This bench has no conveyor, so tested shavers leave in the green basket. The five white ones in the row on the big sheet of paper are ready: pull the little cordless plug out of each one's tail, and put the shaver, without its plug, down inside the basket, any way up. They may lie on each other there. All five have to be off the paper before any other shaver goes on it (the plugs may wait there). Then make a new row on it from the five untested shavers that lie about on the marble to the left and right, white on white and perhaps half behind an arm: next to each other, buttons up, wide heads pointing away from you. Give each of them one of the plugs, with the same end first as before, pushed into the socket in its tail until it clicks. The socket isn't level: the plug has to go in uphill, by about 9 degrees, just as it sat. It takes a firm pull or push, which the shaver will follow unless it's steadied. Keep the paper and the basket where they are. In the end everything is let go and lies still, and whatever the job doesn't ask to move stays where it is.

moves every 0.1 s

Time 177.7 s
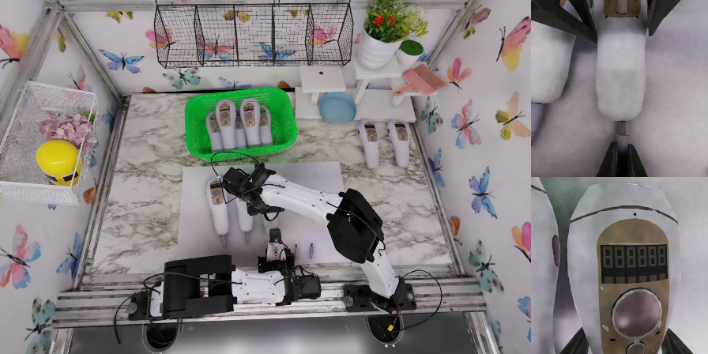C564 R506715330518595524598480507056 L509720301493558581600501508009

L495502504
L495502504
L495502504
L496502504
L496502504
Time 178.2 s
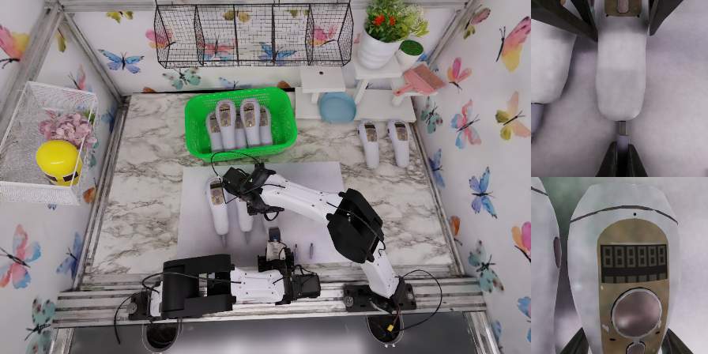C564 R506715331518595525598480507056 L509720302493559581600499509009

L496502503
R501501498 L497501501
R502501497 L498501499
R502501497
R502501497
R502501497
R502501497 L501498493501502502491
R502501498 L502495489502504502491
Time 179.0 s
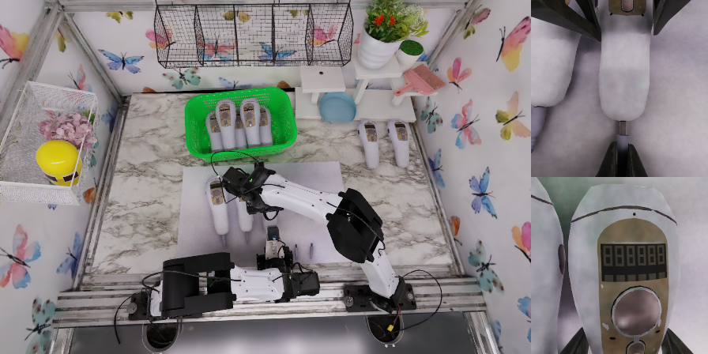C564 R506715331517595526598480507056 L508721303492559581599500510009

R502501497 L502494487503505501491
R502501497 L503494487502504500491
R502501497 L504494487
R502501497 L505495493
R502501497 L506497497500501497491
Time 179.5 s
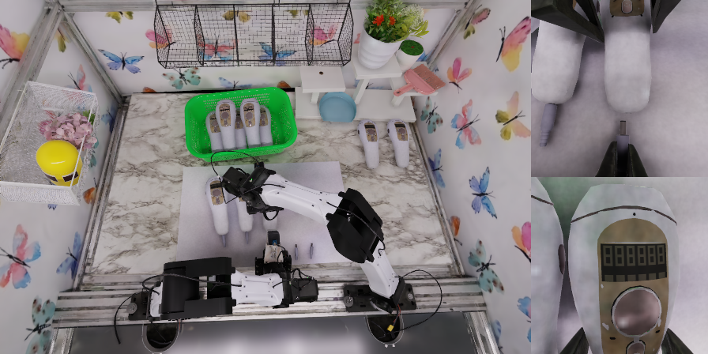C564 R506715331517595526598480507056 L507720301492556583600505507009

R502501497 L507498499499501496491
R502501497 L507499501499501496491
R502501497 L507500502499501496491
R502501497 L507500502499501496491
R502501497 L508499499499501496491
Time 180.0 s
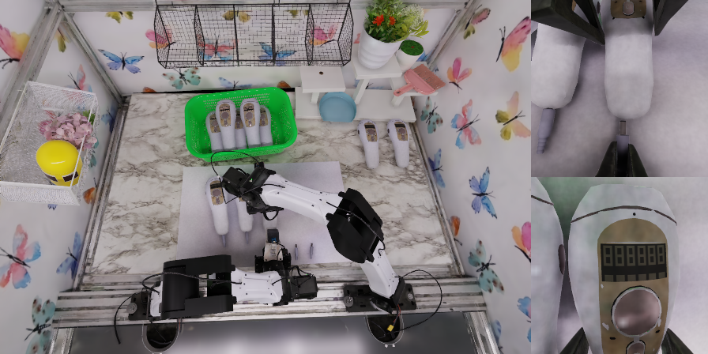C564 R506715331517595526598480507056 L507720302491556583600504508009

R502501498 L508498497499502496491
R502501497 L508498497499501497491
R502501497 L507498497499501497491
R502501497 L508498497499501496491
R502501497 L507498497499501496491
R502501497 L507498497499501497491
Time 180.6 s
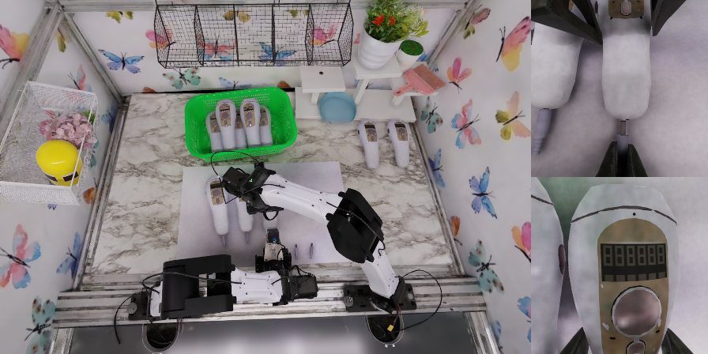C564 R506715331517595526598480507056 L507720302492556583600503507009

R502501497 L505498498
R502501497 L504499498
R502501497 L504499498
R502501497 L503499498
R502501497 L503499498
R502501497 L502499498
R502501497 L502500499
